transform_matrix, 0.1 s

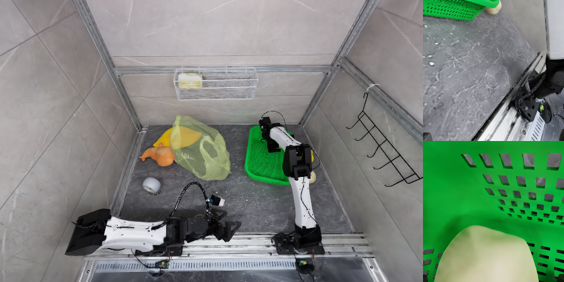R 547 -337 39, 26 -58 -77, -93 5 -35, 90. L 77 -1 144, 35 -87 -33, -63 -48 61, 93. Camera -123 76 883, 64 0 -77, -1 -100 0
right matrix: -0.244 -0.934 0.261 0.547 -0.816 0.053 -0.576 -0.337 0.524 -0.353 -0.775 0.039; gripper: 0.090
left matrix: 0.691 -0.632 0.352 0.077 0.002 -0.485 -0.875 -0.001 0.723 0.605 -0.333 0.144; gripper: 0.093

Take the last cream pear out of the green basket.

right matrix: -0.237 -0.935 0.263 0.549 -0.829 0.054 -0.556 -0.338 0.506 -0.350 -0.789 0.036
left matrix: 0.691 -0.631 0.353 0.077 0.003 -0.485 -0.874 -0.001 0.723 0.605 -0.333 0.144
